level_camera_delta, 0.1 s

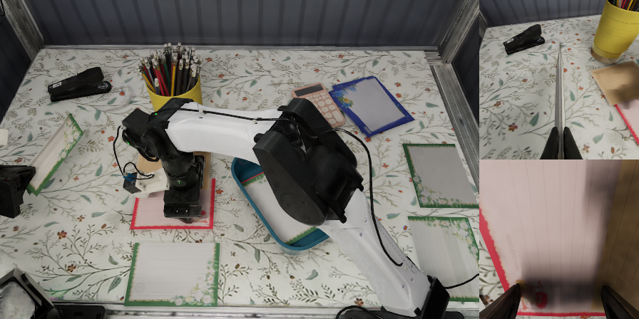R -115 688 381, 1 100 0, 1 0 100, 80. L -392 561 372, 24 50 83, 96 -1 -28, 4. Camera 704, -1 82 58, 100 2 0

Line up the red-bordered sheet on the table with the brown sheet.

R507520481497498495487 L500500500500500500496
